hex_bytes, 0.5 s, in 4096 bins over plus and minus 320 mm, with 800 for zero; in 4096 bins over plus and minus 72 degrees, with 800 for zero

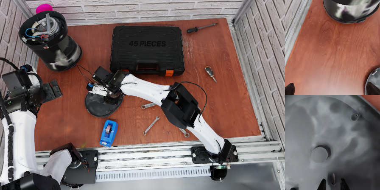R -154 830 297, -32 94 5, 18 1 98, 18. L -396 691 275, -20 83 52, 93 -1 38, 94. Camera 856, 1 94 35, 100 -1 0

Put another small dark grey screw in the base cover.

7BA7CC7137FF7E3856CB2800800800800800800000
